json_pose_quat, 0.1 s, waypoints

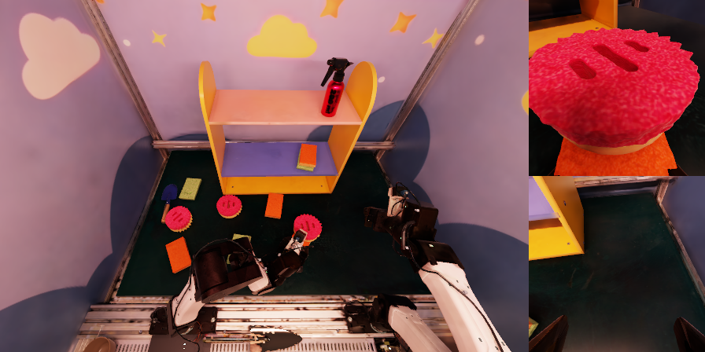R 288 -347 176, 78 -12 -62, -15 -99 0, 96. L 246 -85 20, 75 -55 -37, -59 -80 1, 58. Camera -54 62 799, 63 -1 -78, -1 -100 1
{"right": {"position": [0.288, -0.347, 0.176], "rotation": [0.031, 0.897, -0.068, 0.436], "gripper": 0.096}, "left": {"position": [0.246, -0.085, 0.020], "rotation": [0.180, 0.787, -0.255, 0.532], "gripper": 0.058}}

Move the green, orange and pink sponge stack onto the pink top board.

{"right": {"position": [0.288, -0.347, 0.177], "rotation": [0.033, 0.895, -0.066, 0.439], "gripper": 0.097}, "left": {"position": [0.246, -0.083, 0.021], "gripper": 0.018}}
